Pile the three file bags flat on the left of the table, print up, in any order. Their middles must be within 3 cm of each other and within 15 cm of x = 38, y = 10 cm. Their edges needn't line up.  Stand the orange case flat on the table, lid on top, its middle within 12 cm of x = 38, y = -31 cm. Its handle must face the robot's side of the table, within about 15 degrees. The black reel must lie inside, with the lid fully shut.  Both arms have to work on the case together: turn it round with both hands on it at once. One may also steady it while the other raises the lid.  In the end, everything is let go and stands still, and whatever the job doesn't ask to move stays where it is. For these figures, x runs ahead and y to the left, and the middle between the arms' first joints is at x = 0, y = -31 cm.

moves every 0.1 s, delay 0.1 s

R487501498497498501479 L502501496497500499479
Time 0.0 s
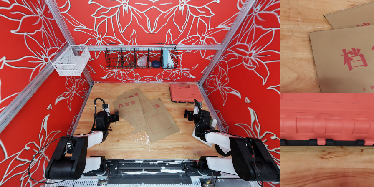C550 R595675360517542589599490487097 L438679359501546589600491503097

R475502495493497503479 L504501493493500498479
R462501493491495504489 L506501489490500496489
R460497493490497505500 L508498489488500495500
R461499492489498505500 L508499489487500494500
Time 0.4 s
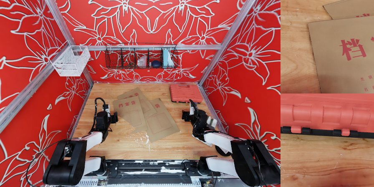C550 R583676358507550586600492497076 L439679356502553585599490504077

R476502492490501504500 L507501490489500495500
R477504490489501504500 L507504488487500495500
R473503490488501504500 L509504486486500495500
R464500491488499505500 L510500486486501494500
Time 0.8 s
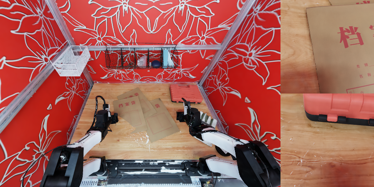C550 R572677356501560580600495502076 L440680353503562578599487506077

R472499493491500504500 L509498490490501494500
R475504491490501504500 L508500488489500494500
R473508489488501503500 L509501486487501494500
R464507490486499504500 L511499485486501493500
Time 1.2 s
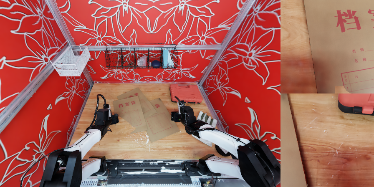C550 R561677354494567574600501507076 L442681350506571570598484508077

R473503493490500503500 L510496489490501494500
R474503493490500503500 L510498488489501494500
R470506490488499504500 L510499485488500494500
R460505489486498504500 L511498485487500493500
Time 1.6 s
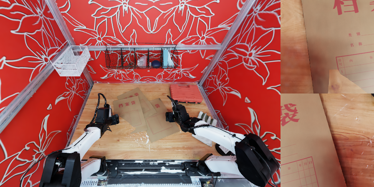C550 R550678352490574566599505511076 L443681346509578562598481509077

R469504491489499504500 L510497488489500494500
R470504490489499504500 L509498487488500494500
R469506489488498504500 L510499485487501494500
R461505489486497505500 L511500484485501494500
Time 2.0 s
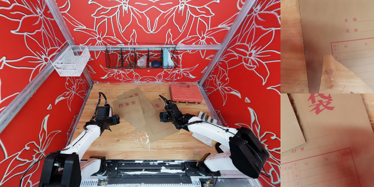C550 R539678350484580558599510513076 L445681344512583555597478511077

R468504490489497504500 L510501486488501495500
R468504489488497504500 L510502484487500494500
R467505488487497504500 L510502483486500494500
R458505488486496505500 L511500483485500493500
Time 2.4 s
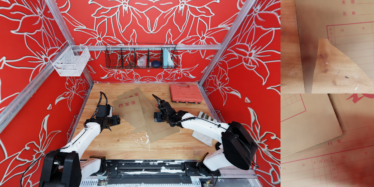C550 R527679348478585548597516517076 L447681340516588545596476514077

R468504489489497504500 L510499486488500494500
R470505488488497503500 L510499485487500494500
R471505488488497503500 L510500484487500494500
R468504489488497503500 L510499485487501494500
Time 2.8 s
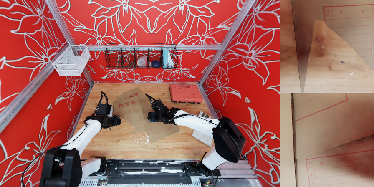C550 R515679346472588539595522520076 L449682337519591536595474516077

R471504488489497503500 L509499485488501495500
R479504489490498502500 L508499487490500495500
R484504491492499501500 L507498488491500496500
R487504492493499501500 L507498490492500496500
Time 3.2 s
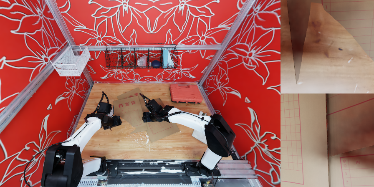C550 R507680344467589530594527521076 L450682334522593528594472518077

R488503493494499500500 L506497492493500497500
R489503494494499500500 L506497492494500497500
R490503495495499500500 L506497492494500497500
R490503494495499500500 L506497493494500497500
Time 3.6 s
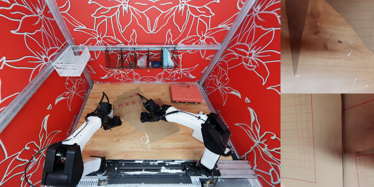C550 R504680343466590527593529521076 L451682333523594524594472519077

R491503494495499500500 L506497494494500497500
R492503495496499500500 L505497494495500497500
R495503496497500500500 L505497494495500497500
R498503496 L504497495496500497500
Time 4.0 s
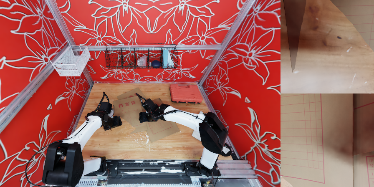C550 R501680343465590524593531521076 L452682332524595522594472519077

R499502497 L504497496497500498500
R499503497 L504497496497500498500
R499503497 L503497496497499498500
R499502497 L503497497497499498500
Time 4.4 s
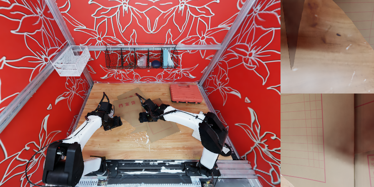C550 R501681342465591524593531521076 L452682332525595521594471520077

R499501498 L502498498
L501500498
hold
hold
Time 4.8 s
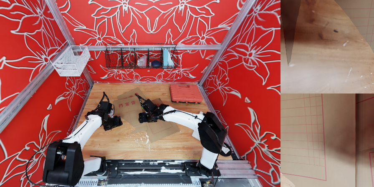C550 R501681342465591523593530520076 L452681331526595519593470521077

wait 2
R497504501500499500500 L500507501
R494507502 L501513501
R495513502 L501520501
R496515502 L500523500
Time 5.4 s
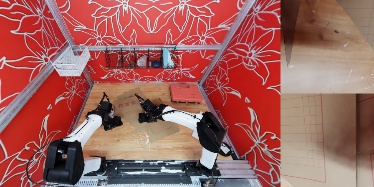C550 R501683342466592521593529520076 L453684331526595518593470521077

R497513502 L500520500
R498513501 L500516502
R500515500 L500513503
R500514499 L499512502
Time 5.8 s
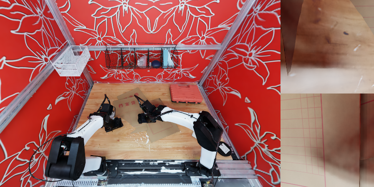C550 R500686342465591522593530521076 L453688331526595518593470522077

R501513499 L499512500
R501513499 L499512500
R501512499 L499512499
R501513499 L499512499
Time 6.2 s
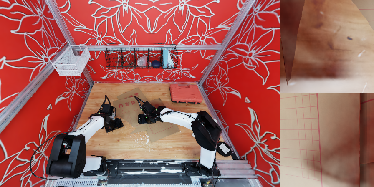C550 R499689343465591522593530521076 L453691332526595518593470521077

R501511498 L499510499
R501508498 L499507499
R502506498 L499505499
R502505498 L499505499
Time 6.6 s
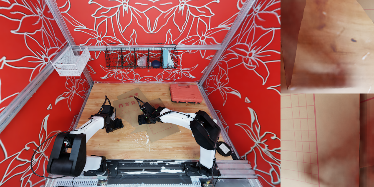C550 R499690343465591522593530521076 L453692332526595518593470521077

R502506498 L499506499
R502506498 L499506499
R502504499 L499505499
L499505499
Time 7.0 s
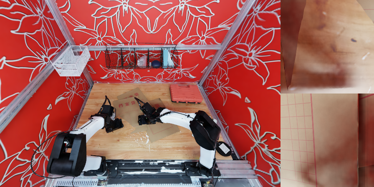C550 R500691342465591522593530521076 L453692332526595518593470521077

L499506499
L499505499
L499505499
L499505499
L499506499
R500504500 L499505499
R500507500 L499505499
R500507500 L499505499
R500507500 L499505499
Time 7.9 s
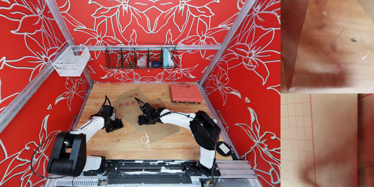C550 R500691342465591523593531521076 L453692332526595519593470521077

R500507500 L499505499
R500507500 L499505499
R500507500 L499505499
R500507500 L499505499
R500507500 L499505499
R500507500 L499505499
R500507500 L499505499
R500507500 L499505499
R500507500 L499505499
R500507500 L499505499
R500507500 L499505499
R500507500 L499505499
R499502500 L500501499
R498497499 L501497499
R495497499 L504497500
R492498498 L507497501
R490498498 L508498502
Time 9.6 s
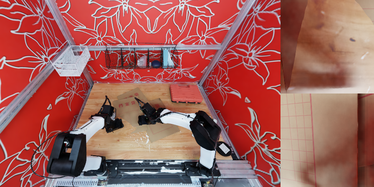C550 R500691342465591523593531521076 L454692331526595518593470521077

R487499497 L508498504
R487499497 L507498505
R487499498 L507498505
R487499497499500500500 L506498506502499500500
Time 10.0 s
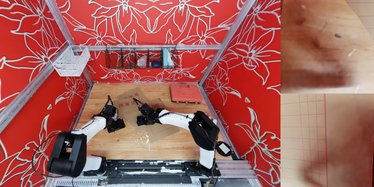C550 R497691341465591523593530522076 L457692331527595518593470520077

R487498497499499501500 L506498507
R487497496499498503500 L506497508503500499500
R484497496499498504500 L508497508503501498500
R483494496499498504500 L508495508503501497500
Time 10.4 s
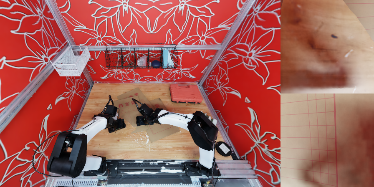C550 R496691341465591523593530522076 L457692331526595518593470522077

R482492495499497504500 L509493508503501497500
R483488495499497504500 L509490508503502497500
R483485495499497504500 L509487508503502497500
R483482495499497505500 L509482508503502497500
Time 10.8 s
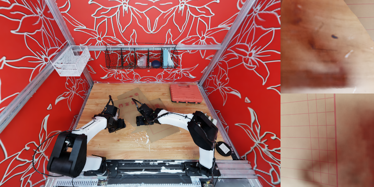C550 R496691341466591523593530522076 L457692331526595518593471522077

R483480496499498505500 L508477508504502497500
R476478494500497505500 L502477504504501497500
R469477491500496506500 L495477499504500497500
R457478486500494506500 L484480491504498497500
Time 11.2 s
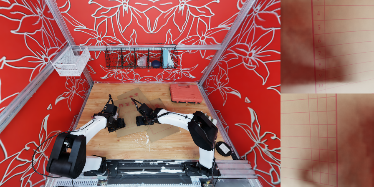C550 R495689340467592522593529523076 L456689331525595518593471523077

R449481481500493506500 L476484485504497496500
R453484482500493506500 L481489485503499496500
R453486479500493506500 L481493481502500496500
R453486479499493505500 L482495479502501495500
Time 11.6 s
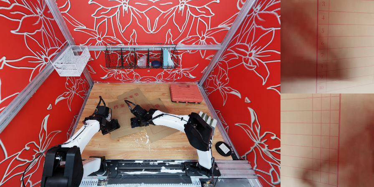C550 R485688335465591520591529528076 L446686327522595521591472530077

R453485482500494506500 L483495479502501495500
R451485480500494505500 L481495476501501495500
R452486478499494505500 L482495475501502494500
R455486480499494505500 L485496477501503494500
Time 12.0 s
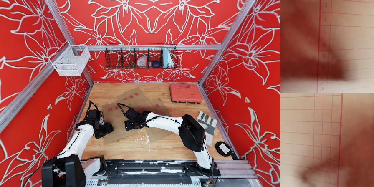C550 R473688331463591518590530533076 L435686320519595523589473537077

R454487478499493505500 L485497475501503493500
R454488476499493504500 L485497474502503493500
R459488480499494504500 L492497478502504493500
R466490480499495503500 L497498481502505493500
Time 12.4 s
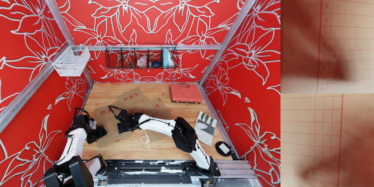C550 R461687326461590516587531538076 L423686313517595524586473543077

R472492482499496503500 L503499485502506493500
R476494487499497504500 L507503488502505492500
R481498489499497504500 L512507492501505492500
R486501492499498504500 L516510495501505492500
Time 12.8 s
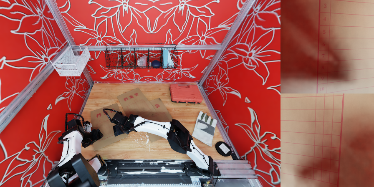C550 R458689324462591515587530540076 L420688310518595524587473542077

R486502494500498505500 L515511498502504493500
R490503497500500503500 L511508500502503495500
R495504501500501502500 L507505501502502496500
R501502504 L500500500503502497500
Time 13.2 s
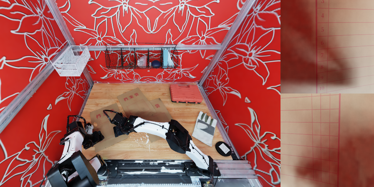C550 R458692324463592514587529540076 L421691309519596522587473541077

R507500507500501501500 L495499497503502497500
R508498508 L495498497502502497500
R511487506 L495486496501502498500
R514475508 L495474496501503499500
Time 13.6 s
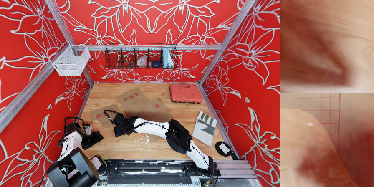C550 R458692324460591514586531540076 L420692308521595524587471540077

R513476506 L495475497
R511477505 L499482498
R507477503 L505491496500503498500
R504476502 L506494495
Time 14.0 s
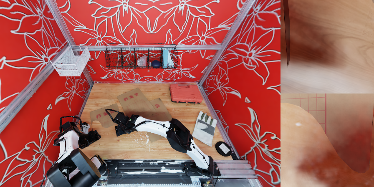C550 R461692325462592513587530539076 L417687308521595524587471540077

R504476503 L504494497
R504476503 L503494498
R502478503 L502494499
R500483504 L500495501
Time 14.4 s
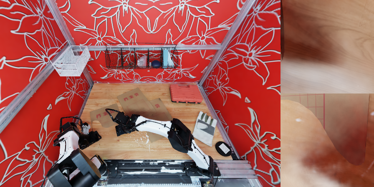C550 R462688324463592513587530539076 L419686307522595524587470539077

R499491503 L499497501
R499499502
R500503501
R499502500
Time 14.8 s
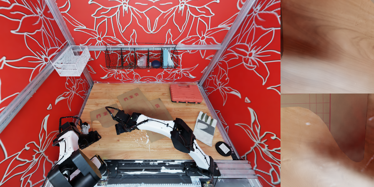C550 R462686325461591514587531539076 L418685307522594524587470538077

R499502501
R499502501
R499503500
R500503500
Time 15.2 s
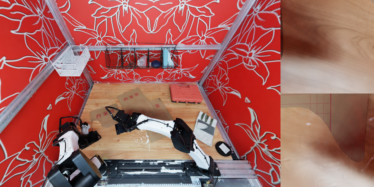C550 R462685325461591514587531539076 L418685307522594524587470538077

R500503500
R500503500
R500503500
R506501508 L505498509
R512499515501500500500 L511497518
R520497525 L517495529500498501500
R526495530501499500500 L519495536500496501500
R527491530 L518495538500493501500
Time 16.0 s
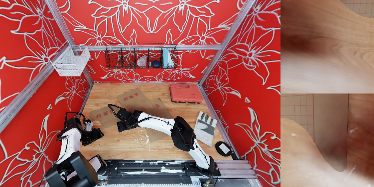C550 R467687332463592515588529538076 L425684314524594523589469534077

R526486529502496502500 L516496540499491501500
R525485526502495503500 L515496541499490502500
R525488524501495503500 L514497541500490503500
R525490525501495502500 L514497541500491503500
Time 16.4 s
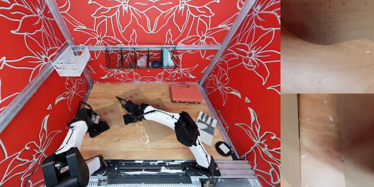C550 R476684344463591517588529538076 L433682326525594522588468535077

R524491526501495502500 L515498542501491503500
R524492525501495502500 L515499542501492503500
R524492524501495502500 L516499542501492503500
R524491524501495502500 L516500542501492503500
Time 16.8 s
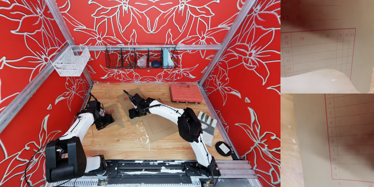C550 R485684355462591518587529540076 L440681338525594523587468538077

R524491524501495502500 L516500542501492503500
R524491525501495502500 L516501542501493503500
R523491526501495503500 L517502542501493503500
R522494525500495502500 L517502542501494504500
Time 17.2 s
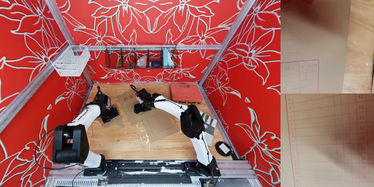C550 R494682365460590519586529541076 L447680350524594523585468541077

R522499525499495502500 L518503541501494504500
R522505525499495501500 L518504541501494504500
R522513523497495500500 L518505540501494503500
R524519522496495499500 L518507540501494503500
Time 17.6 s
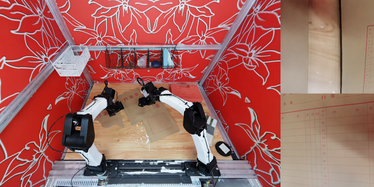C550 R502677377458588523585530543076 L455680363523594524585468542077

R524519522496494499500 L519508539501494503500
R521516518496495499500 L516508534500495503500
R517515514496495500500 L514508528500496504500
R513515510496495500500 L510508523499496504500
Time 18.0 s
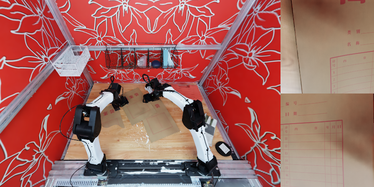C550 R510679387458588523585529545076 L462681375524594526584467544077

R505522502495495500500 L506515514498496504500
R500528496495496500500 L502521506498496504500
R497531491495497500500 L499525500498497504500
R496527491495497501500 L498521500499497504500
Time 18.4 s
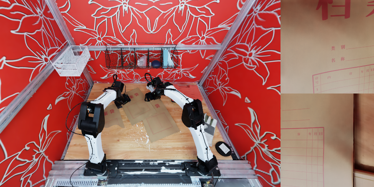C550 R513682389458588521584529546076 L464683379523594526583467545077

R495526493496498501500 L498522500499498504500
R494522495497498501500 L498522500499498504500
R495524494497498501500 L498523499499498504500
R496526494496498501500 L498523498499498504500
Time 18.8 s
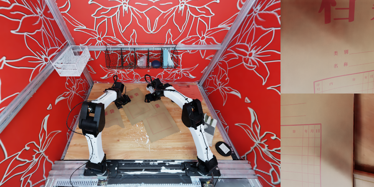C550 R513684389458588521584529546076 L464685379523594526583467545077

R496527494496498501500 L498523498499498504500
R496525494496498501500 L499521499499498504500
R496525493496498500500 L499521499499498504500
R496523493496498500500 L498518499499499503500
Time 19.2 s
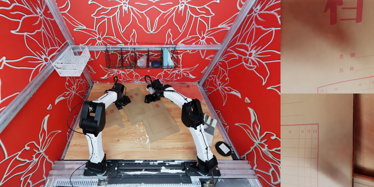C550 R512686389457588521584529546076 L464688379522594526583468546077

R496521493496498500500 L498516498499499503500
R497521493496498500500 L498515498499499504500
R497520492496498500500 L498514497499498504500
R497520492496498500500 L497515497499498503500
